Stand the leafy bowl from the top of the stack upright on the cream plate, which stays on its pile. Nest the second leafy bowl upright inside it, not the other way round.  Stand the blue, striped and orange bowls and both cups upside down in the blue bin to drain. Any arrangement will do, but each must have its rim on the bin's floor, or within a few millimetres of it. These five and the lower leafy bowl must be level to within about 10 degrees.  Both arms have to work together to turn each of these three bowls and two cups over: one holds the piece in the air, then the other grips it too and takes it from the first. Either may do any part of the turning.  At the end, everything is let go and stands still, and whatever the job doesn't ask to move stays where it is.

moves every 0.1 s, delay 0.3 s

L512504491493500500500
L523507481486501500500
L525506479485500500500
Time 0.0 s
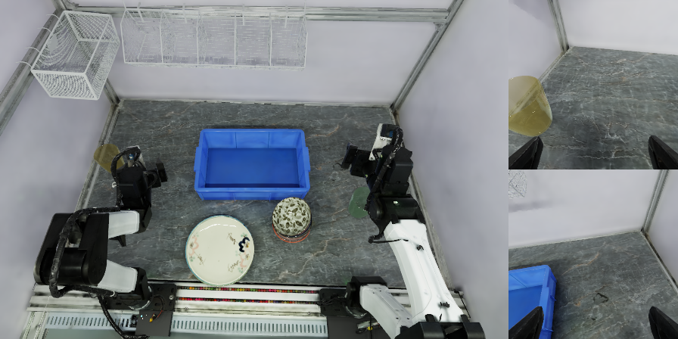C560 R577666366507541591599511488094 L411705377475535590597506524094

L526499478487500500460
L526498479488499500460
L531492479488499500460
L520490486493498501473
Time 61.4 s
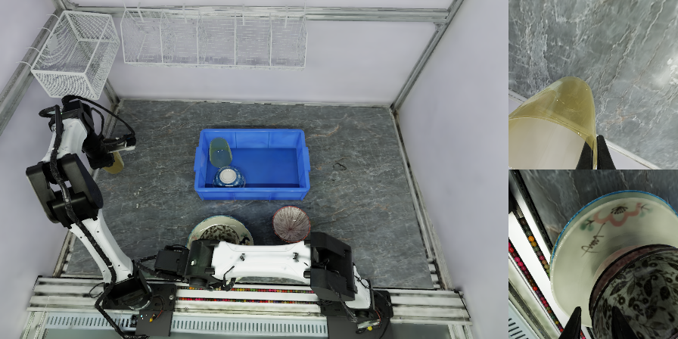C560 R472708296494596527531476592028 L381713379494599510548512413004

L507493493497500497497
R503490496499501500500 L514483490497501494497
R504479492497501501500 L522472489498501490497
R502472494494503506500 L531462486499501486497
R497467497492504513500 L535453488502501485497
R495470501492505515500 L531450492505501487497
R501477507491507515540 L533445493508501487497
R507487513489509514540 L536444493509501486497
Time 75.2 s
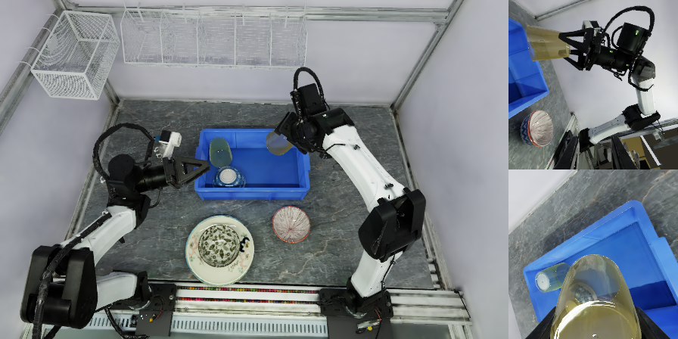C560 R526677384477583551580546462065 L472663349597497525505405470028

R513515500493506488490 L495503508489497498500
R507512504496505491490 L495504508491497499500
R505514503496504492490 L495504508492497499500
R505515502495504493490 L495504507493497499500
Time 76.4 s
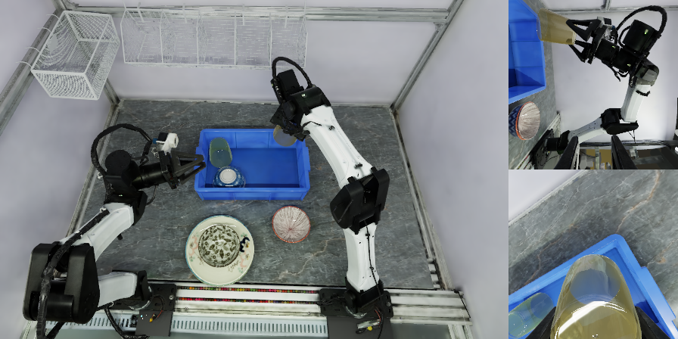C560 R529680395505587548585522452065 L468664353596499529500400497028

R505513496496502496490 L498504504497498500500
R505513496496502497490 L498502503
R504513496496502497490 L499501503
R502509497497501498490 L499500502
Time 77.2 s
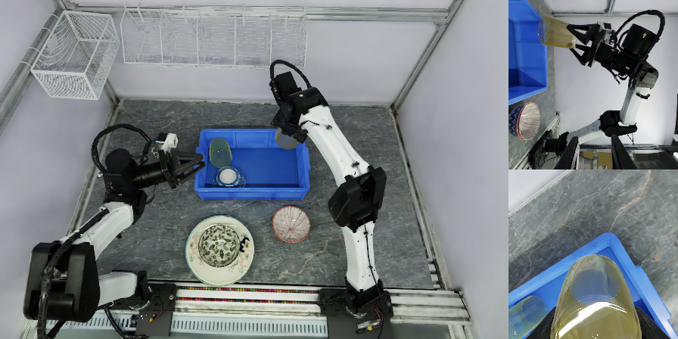C560 R530683395509589545584517449065 L468665354595500531500400500028

hold
hold
hold
R499514501496500499490
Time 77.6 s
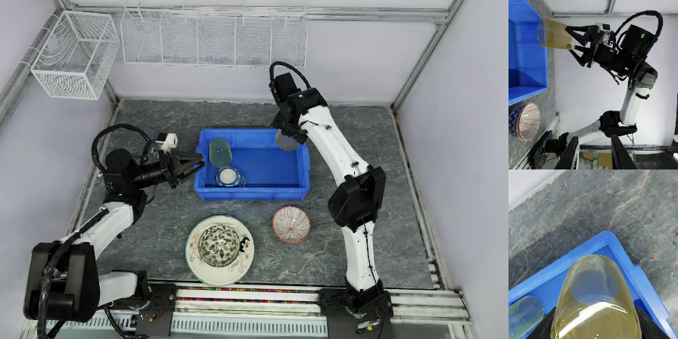C560 R530684394509589544584516449065 L468665354595500531500400500028

R498529501492500497490
R497537502490500496490
R496542504489500496490
R495537507491500498490
R495524507494500499490
R494521508497500501490
R494522510
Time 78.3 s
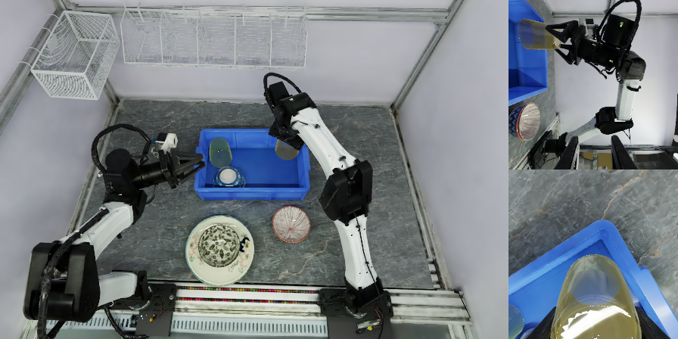C560 R530697394514593534585507448065 L468665354595500531500400500028

R495521507499500502490
R496523506
R499522501497500501490
R500520498497500501490
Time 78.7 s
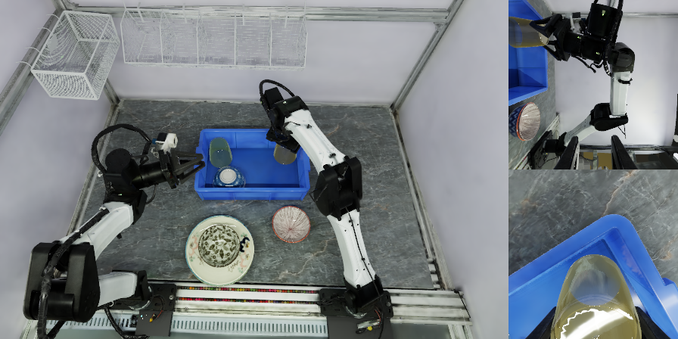C560 R529707397516594529585502447065 L468665354595500531500400500028

R499512500
R499507500
R499505500
R499506500
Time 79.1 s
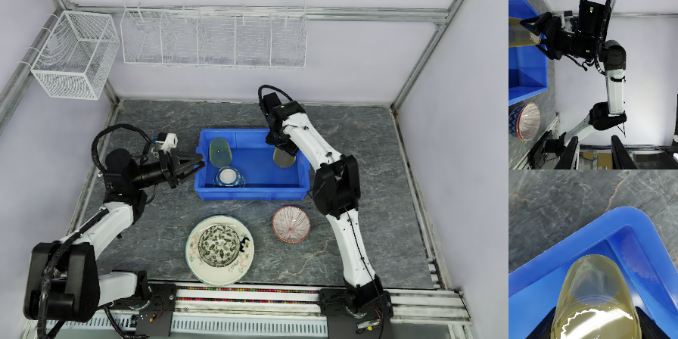C560 R529712397517594528585500447065 L468665354595500531500400500028

R499506500
R499505500
R499505500
R499505500
R499505500499500502514
R498505499499500502511
R498505499499500502510
hold
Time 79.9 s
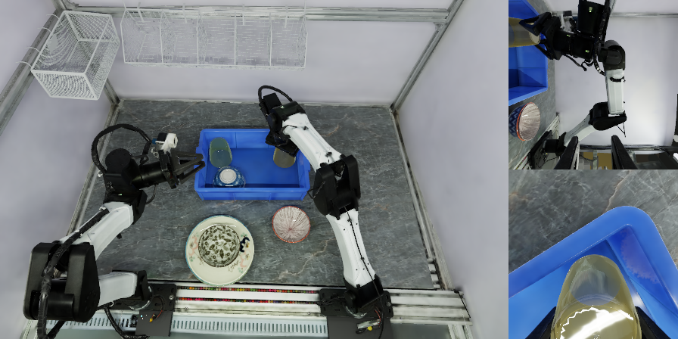C560 R529712397517594528585500447065 L468665354595500531500400500028

hold
hold
R501490497499499500500
R503481495498499499500
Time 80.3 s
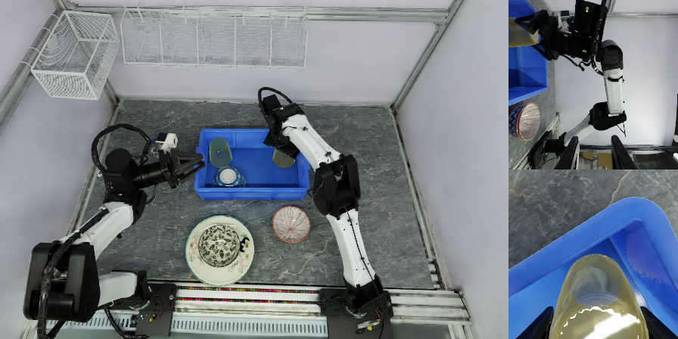C560 R528714397516595527585500448075 L468665354595500531500400500028

R501469493499493498500
R498460492502488499500
R500464478499481496500
R501462465498476495500
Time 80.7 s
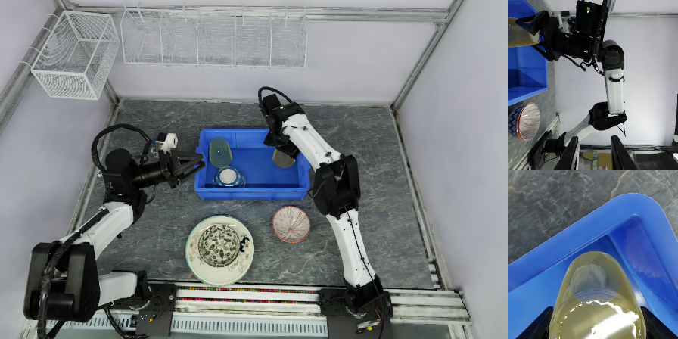C560 R528712396515595527585501448075 L468665354595500531500400500028

R500464470500480497500
R496465469500478497460
R496470469500476497460
R498476461498473495472
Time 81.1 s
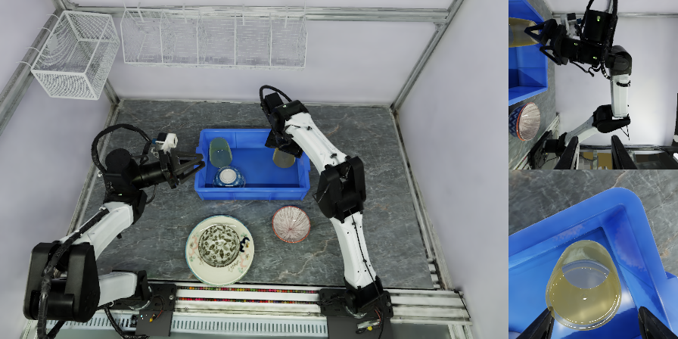C560 R529707390515596525592496461075 L468665354595500531500400500028

R497475457498471495492
R496473459499470496500
R496475460499470496500
R497479460498470496500
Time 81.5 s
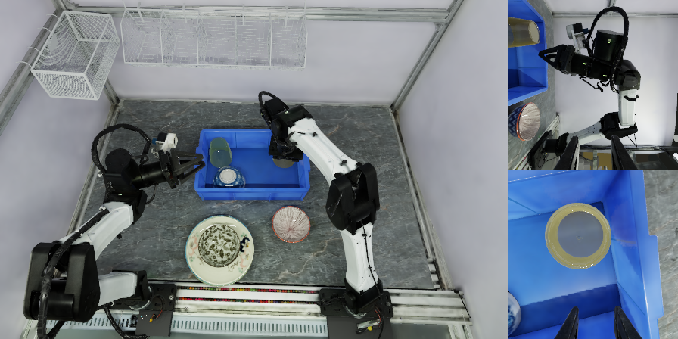C560 R529702381514596524597491479033 L468665354595500531500400500028

R498484459498470495500
R498487458498469495500
R498488457498469495500
R498489458498470496500
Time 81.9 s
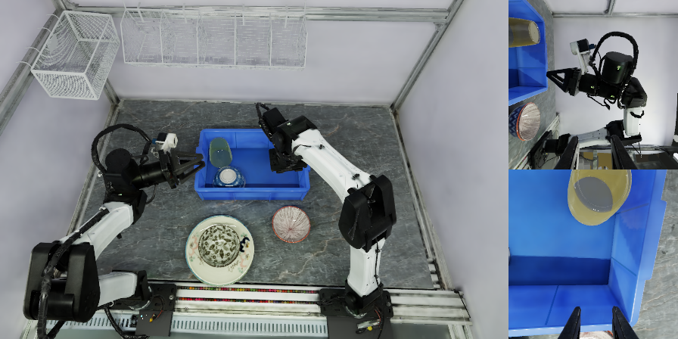C560 R527697366511597523598486510029 L468665354595500531500400500028

R498491459498470496500
R499495458497470495500
R499497458497470495500
R498500457497470495500
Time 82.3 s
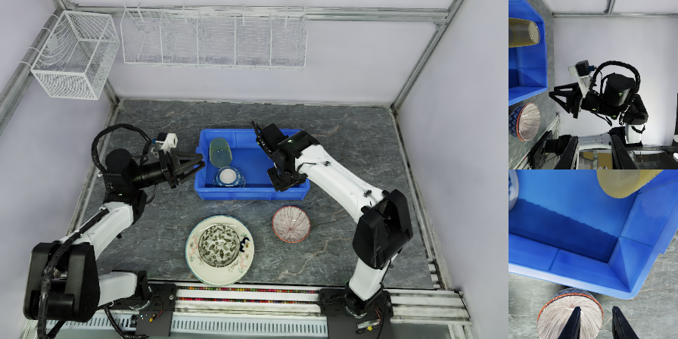C560 R527696352510597522591482538029 L468665354595500531500400500028

R499502457497471495500
R499504457497471496500
R499506458496471496500
R499507461496472496500
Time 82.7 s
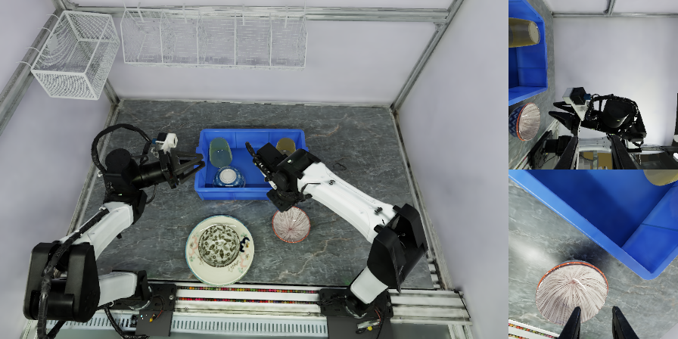C560 R526696340509597520577480560029 L468665354595500531500400500028

R499507465497475497500
R499507471498479497500
R501505476498483498500
R501504481498487498500
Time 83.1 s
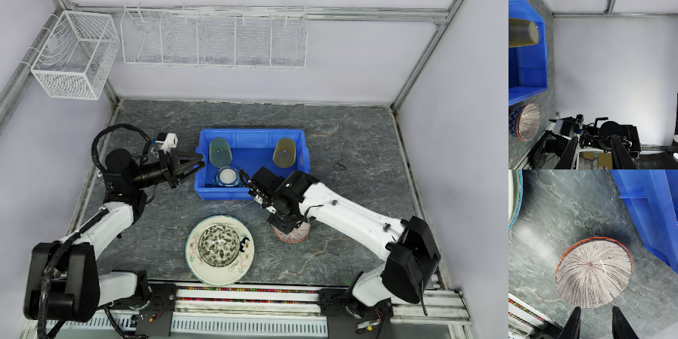C560 R525699327509598518556480580029 L468665354595500531500400500028

R502503484499490499500
R502502486499491499500
R503501487499492499500
R502500488499493499500
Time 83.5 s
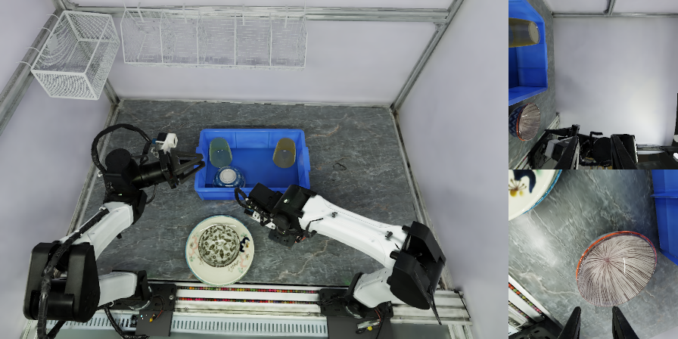C560 R524703318509598517539481590029 L468665354595500531500400500028

R503501488499493499500
R503501487499493499500
R504500489499494499500
R503498492499496500500
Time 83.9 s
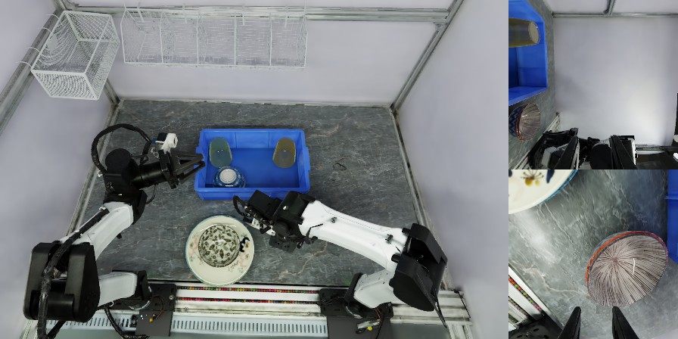C560 R524704315509598517533481592029 L468665354595500531500400500028

R503497495
R503498496
R503498496
R504498496
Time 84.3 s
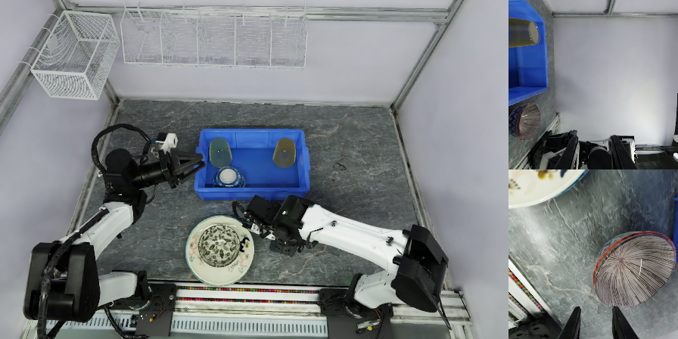C560 R524705313509598517530482594029 L468665354595500531500400500028

R503498497
R502498497
R502499498
R502500498
R502500499
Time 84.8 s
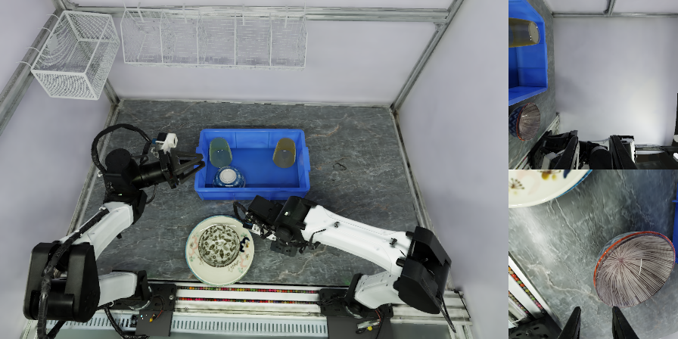C560 R524704313507598517529482594029 L468665354595500531500400500028

R502500499
hold
hold
hold
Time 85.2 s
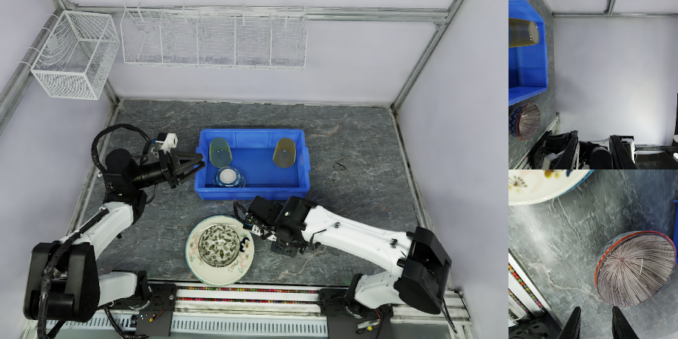C560 R525704313508598517528482594029 L468665354595500531500400500028

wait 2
R497509505501500500500
R496516508502500501500
R495517509
R495518510
R495517511
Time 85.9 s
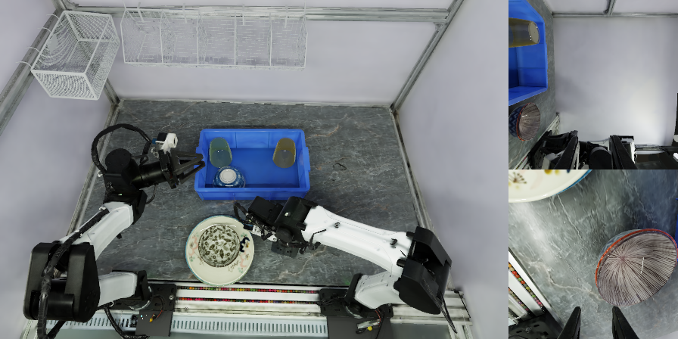C560 R525705312508598516528482594029 L468665354595500531500400500028

R497517510502500500500
R499516510
R499514509501501499500
R500514509
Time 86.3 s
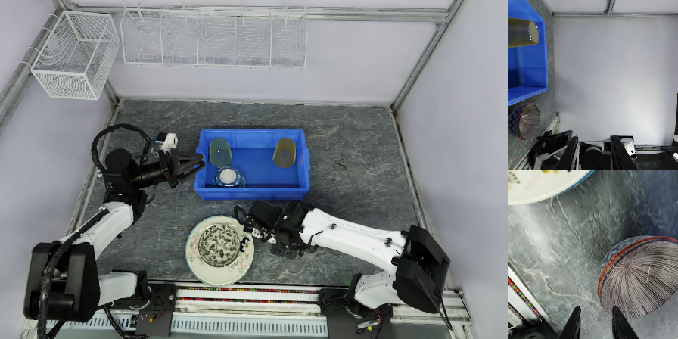C560 R525709313507598517527482595029 L468665354595500531500400500028

R501513508
R503513507500502498500
R502510507
R501508507
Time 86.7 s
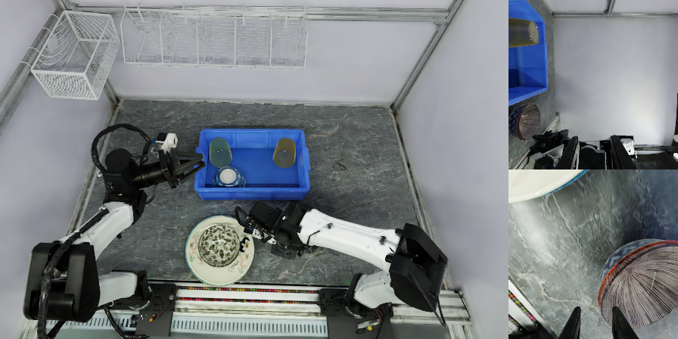C560 R525713313508598517526482595029 L468665354595500531500400500028

R500507506
R500506505
R501506505
R501505504
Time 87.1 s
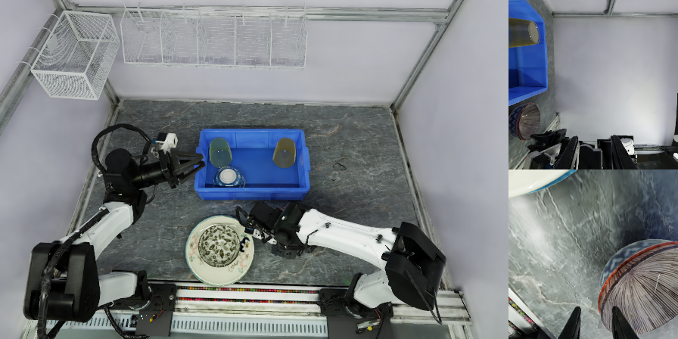C560 R526714314509598516527482595029 L468665354595500531500400500028

R500502504
R500500503
hold
R500499501501500499471
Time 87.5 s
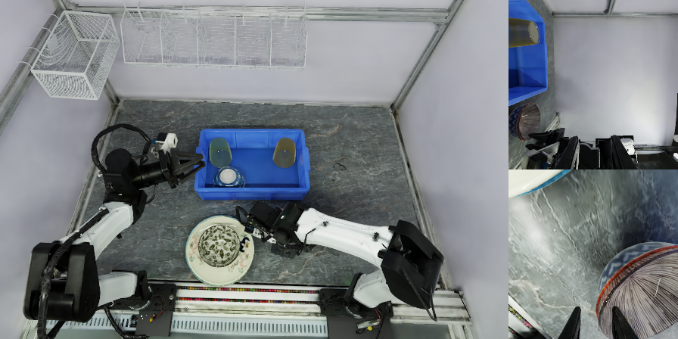C560 R526716314509598516528482594029 L468665354595500531500400500028

R500499501501500500471
R500499500501500500489
hold
hold
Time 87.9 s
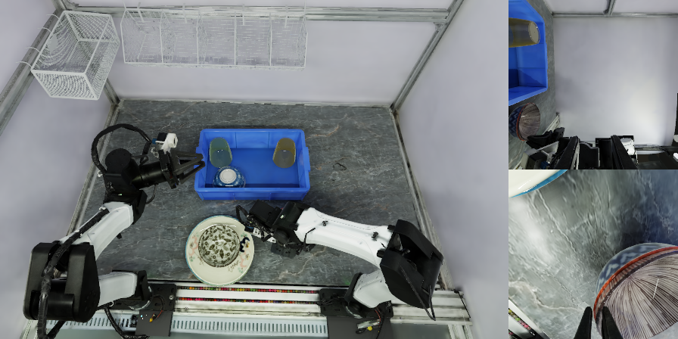C560 R526716315510598516528482594011 L468665354595500531500400500028

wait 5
R502496499499500499497
R504493498
R507485497498500497497
R509478495497499496497
R503464497497499498497
R496453501499498502497
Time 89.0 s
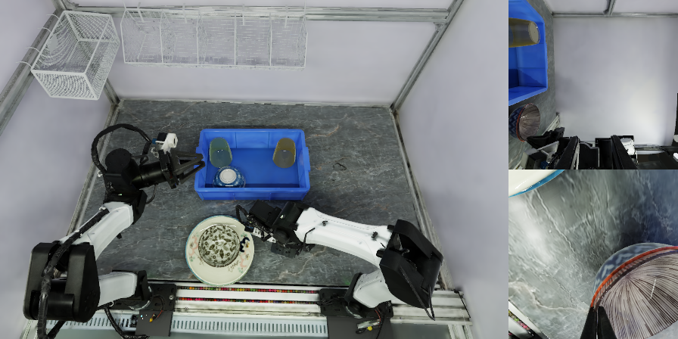C560 R526716315510598517527481594004 L468665354595500531500400500028

R494461502500499504497
R487463505500498511497
R483465507500498517497
R479464511500498523497
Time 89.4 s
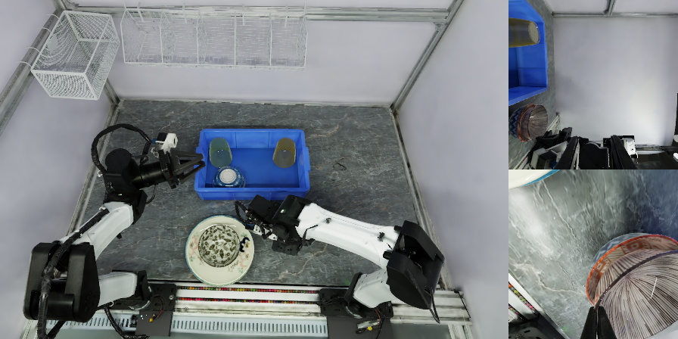C560 R527710314513598514527483595004 L468665354595500531500400500028

R475462514501498528497
R474464515502498531497
R471465516502498533497
R469465517503497534497
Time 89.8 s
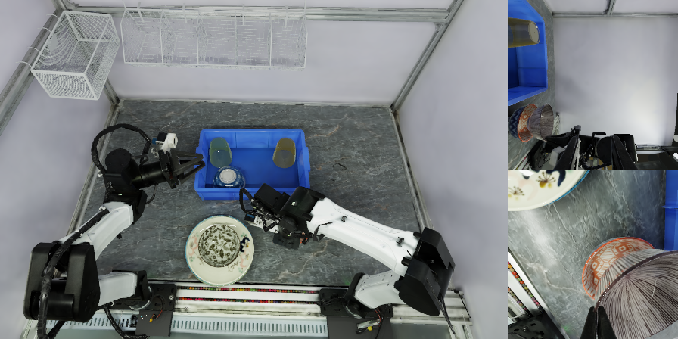C560 R524700316500599515529486595004 L468665354595500531500400500028

R470466516503497534497
R470467515503496534497
R469465515504496535497
R468462517505496536497
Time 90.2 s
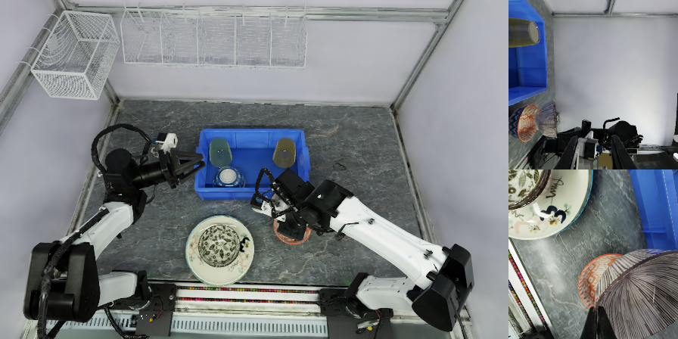C560 R521692321475595517535493593004 L468665354595500531500400500028

R467458518506496537497
R467455519507496538497
R468452519508496538497
R469449519509496539497
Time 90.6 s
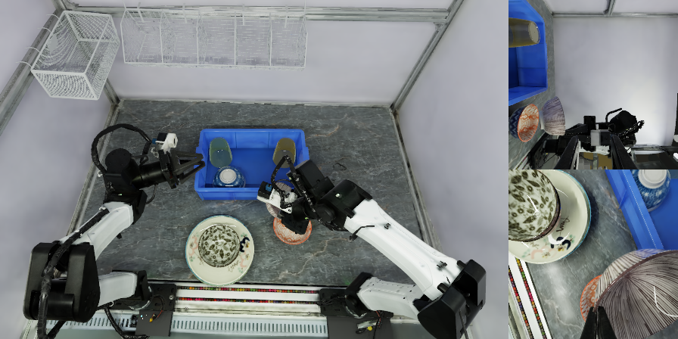C560 R518688324453586517538502592004 L468665354595500531500400500028

R469446520510496540497
R470443520511496540497
R471439519512495540497
R473435519513495541497 L511500499500498500500
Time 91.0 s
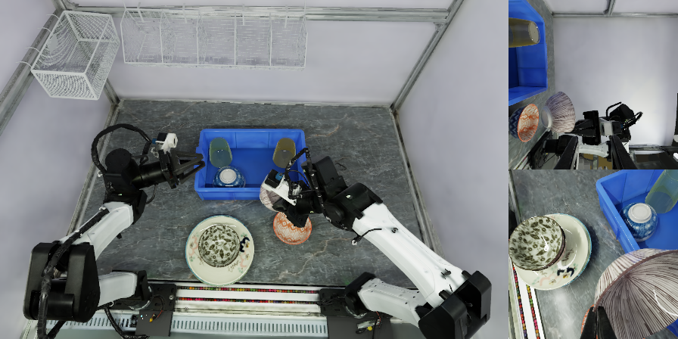C560 R515683329433571520539511591004 L468665354595500531500400500028

R476432518514495541497 L522500499500497500500
R479431515515495539497 L529500499500495500500
R481432512516495536497 L529504499499495500500
R484434508517495533497 L521506503498493500500
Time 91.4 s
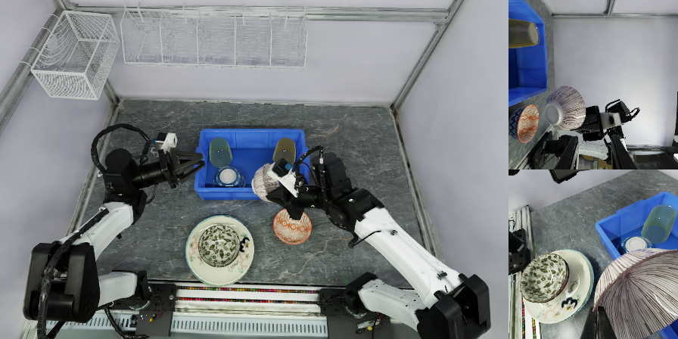C560 R510677334417550524539521590004 L469665354595500532500400499028

R488445506515495526497 L515509502497494500540
R491455504514495521497 L511510500497496501540
R493463503512495516497 L509510497497499501527
R494470502511495513497 L508510495497500501506
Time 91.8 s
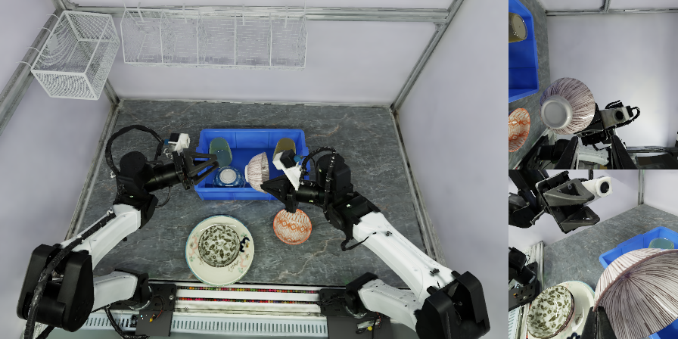C560 R506670338408527527535528590004 L478663352594498533499400498037

R495473501511495512497 L509510494497501501500
R496474501511496511497 L510511493497501501500
R496475501511496511497 L510511493497502501500
R497473501512496510497 L507511495497501501500
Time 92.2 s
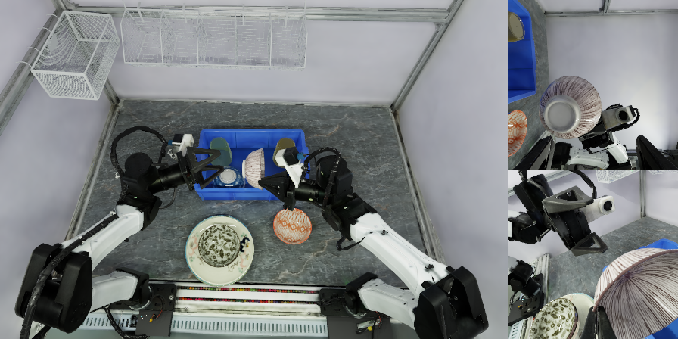C560 R505668339406519527532531590004 L480662352594498533499400497073

R497472501512496509497 L504511496497500501500
R497471500513496509497 L502511498497500502500
R497471500513496508497 L502511498497500502500
R498472500513497508497 L502511497497500501500
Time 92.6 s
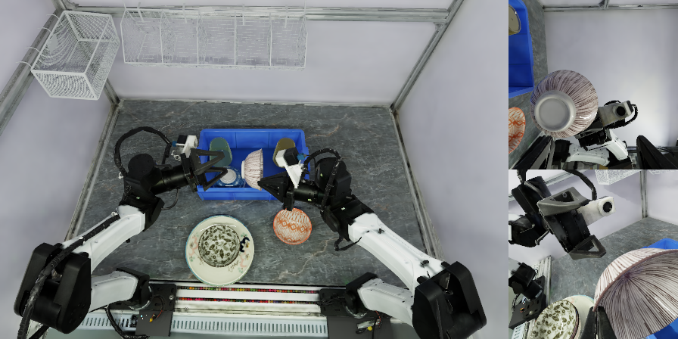C560 R505669339405517527531533589004 L483662350595498531499400497073

R498473500512497507497 L502510497
R498474500512497507497 L502509498
R498477500510498506497 L501507499
R499481501509499505497 L501504500
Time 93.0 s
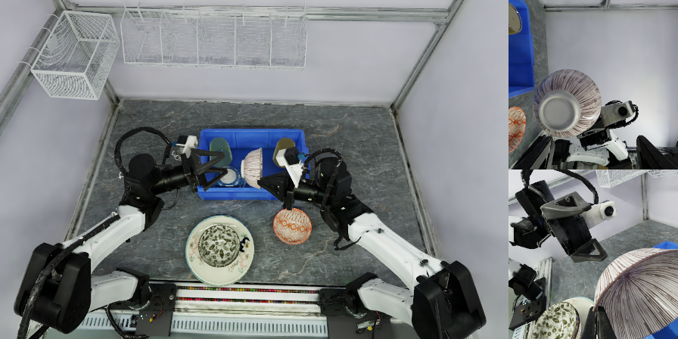C560 R504668339405515526530533590004 L483663350595498531499400498073

R499485502507500504497 L500503500
R499489502505500502497 L500502500
R500493502503501501497
R500496502
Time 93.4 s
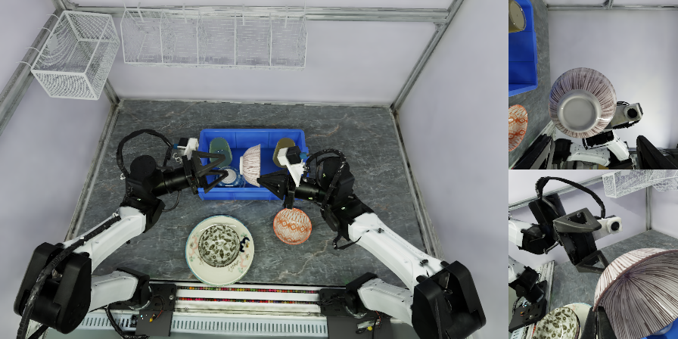C560 R504665339404510525526528592004 L483664350595499532499400500073

R500497502
R500497502
R500497502
R500497502
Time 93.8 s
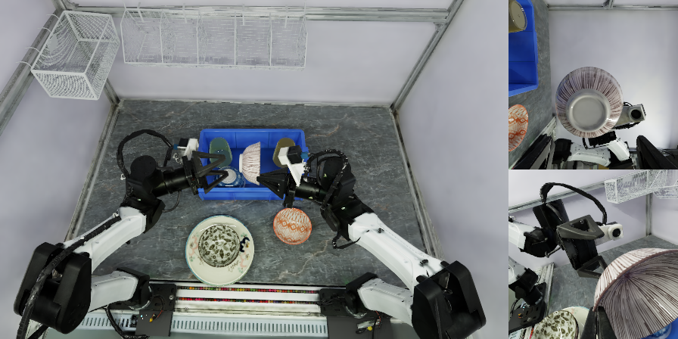C560 R504663339403507524525525593004 L483665350595500532500400500073

R500498502
hold
hold
hold
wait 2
